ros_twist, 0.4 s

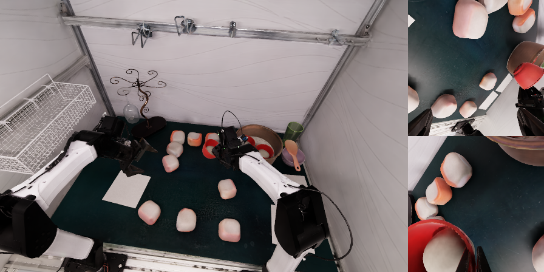R 425 -102 157, 60 20 -77, -47 -70 -54, 8. L 323 188 198, 32 -56 -76, 62 -49 62, 94. Camera -91 -58 804, 69 4 -72, 10 -99 4

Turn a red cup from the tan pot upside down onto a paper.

right_twist: {linear: {x: -0.057, y: 0.100, z: -0.019}, angular: {x: 0.24, y: -0.02, z: 0.01}}
right_gripper: {position: 0.000}
left_twist: {linear: {x: -0.004, y: 0.016, z: -0.002}, angular: {x: -0.23, y: 0.18, z: 0.20}}
left_gripper: {position: 0.094}
